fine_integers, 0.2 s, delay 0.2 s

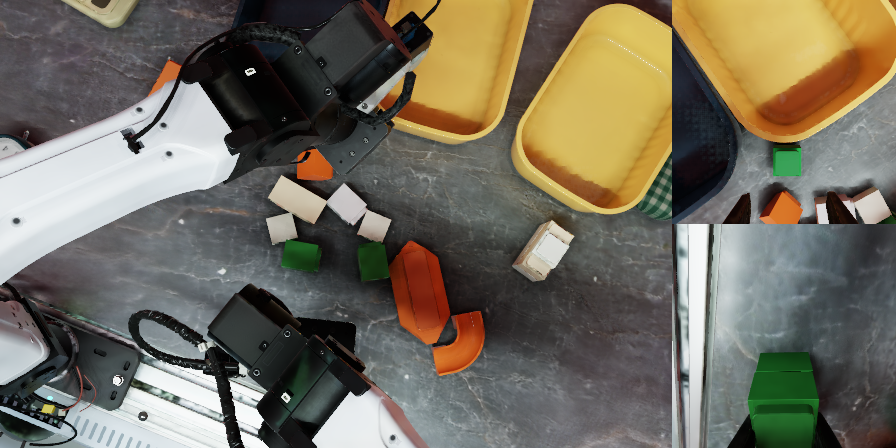R 102 6 40, 2 -1 -100, 96 27 1, 31. L 365 66 115, 40 -23 -89, -47 -88 1, 46. Camera 154 22 743, 14 4 -99, 36 -93 2
10221,558,3966,18816,24905,53,3064,36474,6618,11479,28474,-7154,6882,4613

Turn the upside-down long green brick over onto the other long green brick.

10216,418,4015,18855,24953,18,4956,36472,6620,11479,28480,-7179,6865,4666
